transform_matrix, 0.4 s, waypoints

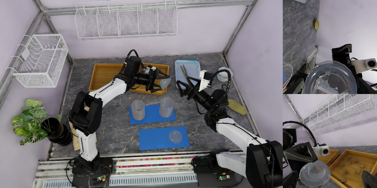R 345 -155 254, 78 62 6, 58 -69 -43, 91. L 364 -65 218, -4 -97 -24, 20 -24 95, 71. Camera -126 38 888, 53 2 -85, 0 -100 -2
right matrix: 0.223 0.584 0.781 0.345 -0.371 -0.690 0.622 -0.155 0.901 -0.428 0.062 0.254; gripper: 0.091
left matrix: 0.979 0.200 -0.035 0.364 0.014 -0.238 -0.971 -0.065 -0.203 0.950 -0.236 0.218; gripper: 0.071

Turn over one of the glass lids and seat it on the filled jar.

right matrix: 0.189 0.605 0.774 0.345 -0.416 -0.664 0.621 -0.139 0.889 -0.439 0.126 0.262
left matrix: 0.962 0.270 -0.039 0.385 -0.005 -0.126 -0.992 -0.072 -0.273 0.955 -0.119 0.251; gripper: 0.061
